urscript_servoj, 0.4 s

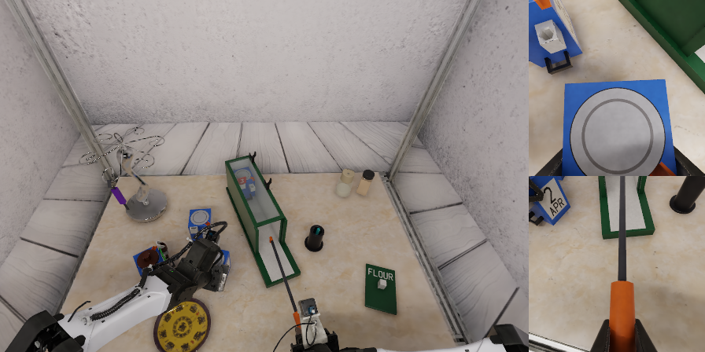R joints 89 63 39 -51 45 70, 122 -109 121, 71 18 -68, 22 -97 -2, 20. L joints -36 83 45 -19 -11 -15, 305 129 79, 56 -16 -81, -29 -96 -1, 71. Camera -75 5 863, 69 -4 -72, -4 -100 2
servoj([1.5451, 1.0960, 0.6813, -0.8861, 0.7784, 1.2134]) # right
rq_move(201) # right
servoj([-0.6199, 1.4430, 0.7920, -0.3240, -0.2003, -0.2622]) # left
rq_move(63) # left

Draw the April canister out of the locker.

servoj([1.2938, 1.0451, 0.5708, -0.4888, 0.6791, 0.7570]) # right
rq_move(255) # right
servoj([-0.6208, 1.4353, 0.7549, -0.2429, -0.2097, -0.2806]) # left
rq_move(157) # left
